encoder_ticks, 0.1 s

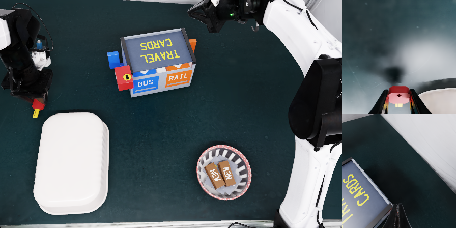R joints 7 126 111 -33 -39 -36, 548 -129 179, 43 69 -58, 85 -53 0, 0. L joints -5 123 93 -67 1 2, 372 274 34, -14 0 -99, -12 -99 2, 28. Camera 1 2 714, 43 -10 -90, -5 -99 9
2126,3482,3311,1670,1605,1641,0,1992,3448,3101,1285,2057,2073,28

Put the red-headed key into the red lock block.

2126,3482,3311,1670,1605,1641,0,1970,3325,3067,1303,2127,2124,0
